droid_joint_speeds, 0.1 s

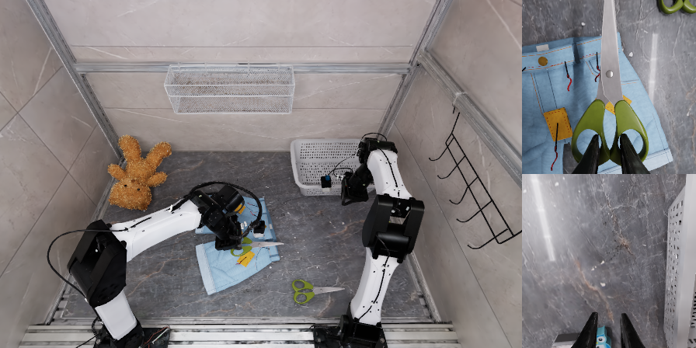R joints -10 120 110 -81 -11 -96, 399 -346 133, 1 20 -98, 100 -9 -1, 23. L joints -41 102 76 -51 16 45, 252 17 103, 0 -34 -94, -100 -3 1, 19. Camera -120 -49 883, 65 -1 -76, -1 -100 1

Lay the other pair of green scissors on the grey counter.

[0.00, 0.00, 0.00, 0.00, 0.00, 0.00, 0.76, -0.22, 0.41, 0.53, -0.05, -0.07, -0.25, 1.00]
